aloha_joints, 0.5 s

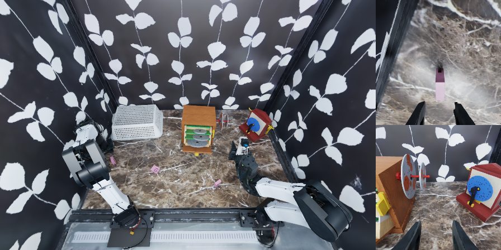R joints 31 70 12 52 35 3, 322 -219 173, 99 -7 -10, -7 -100 0, 42. L joints 31 107 85 -64 -1 1, 301 488 88, 3 1 -100, 50 -86 0, 35. Camera -122 56 856, 64 -1 -77, -1 -100 1
[0.542, 1.865, 1.475, -1.116, -0.012, 0.023, 0.37, 0.546, 1.224, 0.215, 0.908, 0.613, 0.056, 0.44]

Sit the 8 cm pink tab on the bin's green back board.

[0.537, 1.903, 1.333, -0.955, -0.019, 0.027, 0.38, 0.546, 1.224, 0.215, 0.908, 0.613, 0.056, 0.44]
